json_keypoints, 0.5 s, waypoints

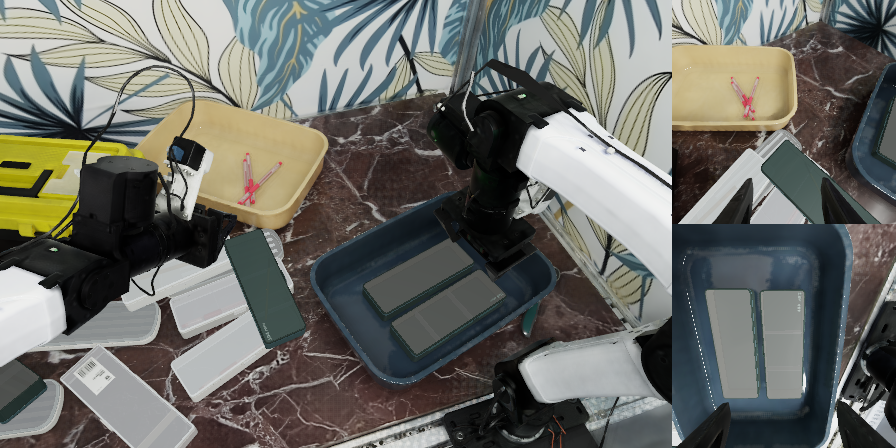R 178 -295 170, 4 -12 -99, -97 -25 -1, 76. L 325 38 199, 62 -56 -55, -65 -76 5, 49. Camera -134 10 704, 61 -20 -77, -30 -95 1
{"right": {"points": [174.2, -281.5, 289.1, 225.2, -283.7, 170.3, 131.7, -307.3, 169.8]}, "left": {"points": [250.8, 105.2, 264.1, 303.1, 11.4, 200.3, 347.9, 64.1, 197.0]}}

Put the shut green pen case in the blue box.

{"right": {"points": [174.4, -281.4, 290.8, 225.9, -283.6, 172.3, 132.9, -307.0, 171.1]}, "left": {"points": [250.7, 105.2, 264.0, 303.2, 11.7, 200.0, 347.4, 63.9, 196.8]}}
